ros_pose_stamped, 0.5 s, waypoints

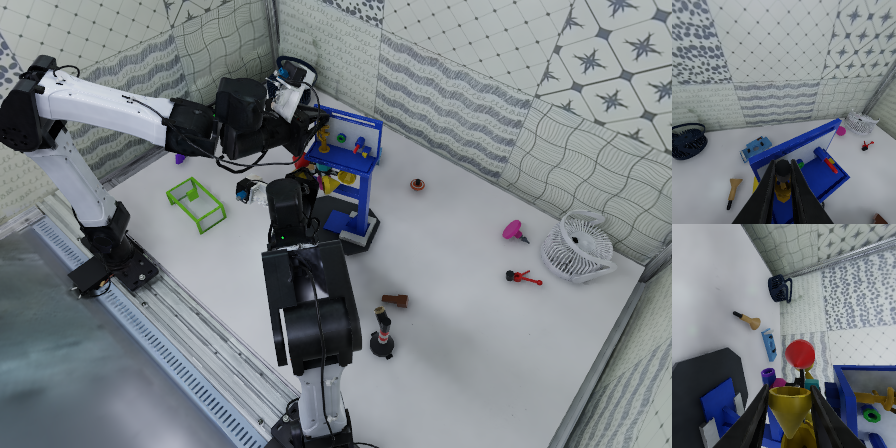R 326 51 178, 78 58 -22, 32 -6 95, 38. L 377 42 314, 96 -15 -23, -15 -99 1, 14. Camera -112 -423 856, 46 40 -79, 66 -75 0
right_pose: {position: {x: 0.3265, y: 0.0507, z: 0.1781}, orientation: {x: 0.432, y: 0.652, z: 0.585, w: 0.212}}
right_gripper: {position: 0.0379}
left_pose: {position: {x: 0.3773, y: 0.0417, z: 0.3138}, orientation: {x: 0.781, y: -0.056, z: 0.620, w: 0.053}}
left_gripper: {position: 0.0140}

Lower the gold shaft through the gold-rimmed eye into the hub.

right_pose: {position: {x: 0.3265, y: 0.0507, z: 0.1780}, orientation: {x: 0.432, y: 0.653, z: 0.585, w: 0.213}}
right_gripper: {position: 0.0348}
left_pose: {position: {x: 0.3766, y: 0.0418, z: 0.3034}, orientation: {x: 0.782, y: -0.062, z: 0.618, w: 0.052}}
left_gripper: {position: 0.0000}
